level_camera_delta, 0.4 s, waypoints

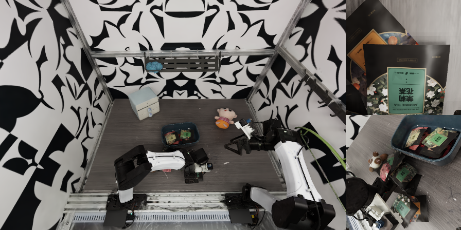R 276 633 333, -78 56 28, 60 54 59, 87. L 109 847 266, 23 97 6, 2 6 -100, 86. Camera 883, 0 78 63, 100 0 0

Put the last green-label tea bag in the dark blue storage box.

R500500500500500500501 L496522498499501503501
